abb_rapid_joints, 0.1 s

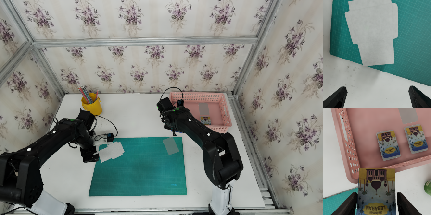R joints 27 108 86 -49 24 41, 406 -163 119, 46 -22 -86, -31 -95 8, 56. L joints -11 93 65 -57 2 61, 290 246 79, 8 -5 -100, -94 -33 -6, 86. Camera -115 -77 881, 64 0 -76, -1 -100 0
T_ROB_R: MoveAbsJ [27.0,108.4,85.8,-48.8,24.5,41.1], vmax, fine, tool0;
T_ROB_R: g_MoveTo 55.8;
T_ROB_L: MoveAbsJ [-10.5,92.7,64.9,-57.2,2.2,61.2], vmax, fine, tool0;
T_ROB_L: g_MoveTo 86.4;

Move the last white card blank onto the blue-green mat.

T_ROB_R: MoveAbsJ [21.8,106.2,85.7,-42.6,19.5,32.2], vmax, fine, tool0;
T_ROB_R: g_MoveTo 52.3;
T_ROB_L: MoveAbsJ [-13.1,95.6,68.5,-61.1,0.2,51.7], vmax, fine, tool0;
T_ROB_L: g_MoveTo 86.7;
